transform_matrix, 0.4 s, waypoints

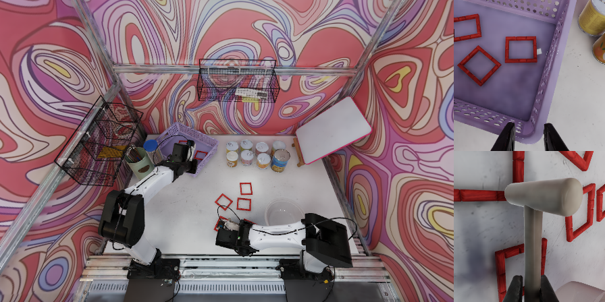R 153 -69 42, 57 -12 -82, 76 -30 57, 12. L 436 187 132, 64 -15 -75, -24 -97 0, 27. Camera -101 17 896, 63 0 -78, 0 -100 1
right matrix: 0.317 0.761 0.566 0.153 0.945 -0.302 -0.124 -0.069 0.076 0.574 -0.815 0.042; gripper: 0.012
left matrix: 0.729 -0.236 0.642 0.436 -0.179 -0.972 -0.155 0.187 0.661 -0.002 -0.751 0.132; gripper: 0.027

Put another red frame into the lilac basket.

right matrix: 0.317 0.770 0.554 0.151 0.947 -0.292 -0.137 -0.072 0.056 0.567 -0.821 0.034; gripper: 0.000
left matrix: 0.682 -0.513 0.521 0.269 -0.408 -0.858 -0.311 0.135 0.607 -0.001 -0.795 0.100; gripper: 0.028
